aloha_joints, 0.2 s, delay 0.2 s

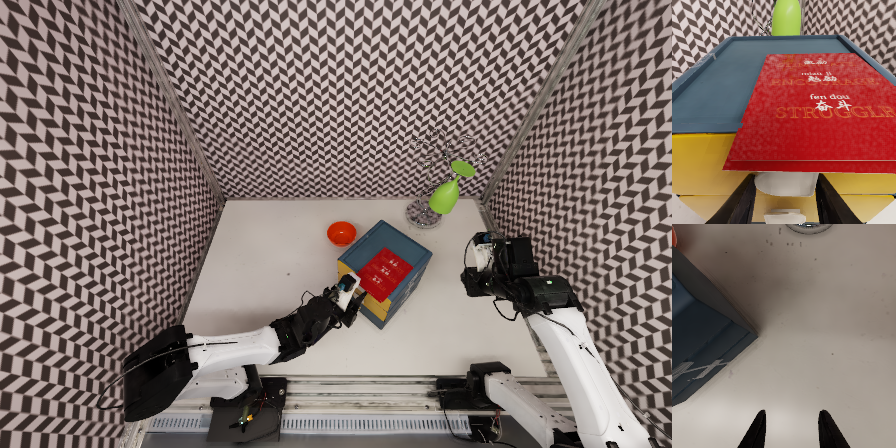R joints 5 53 60 -62 -1 0, 234 -284 232, 56 6 -83, 9 -100 -1, 30. L joints -62 68 24 30 -18 -3, 220 8 191, 71 -67 -24, -69 -72 -1, 38. Camera -113 55 889, 63 2 -78, 1 -100 -2
[-1.084, 1.182, 0.421, 0.521, -0.316, -0.052, 0.41, 0.090, 0.922, 1.051, -1.090, -0.009, 0.004, 0.32]

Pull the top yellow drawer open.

[-1.141, 0.968, 0.410, 0.227, -0.369, -0.098, 0.36, 0.090, 0.922, 1.051, -1.090, -0.009, 0.004, 0.32]
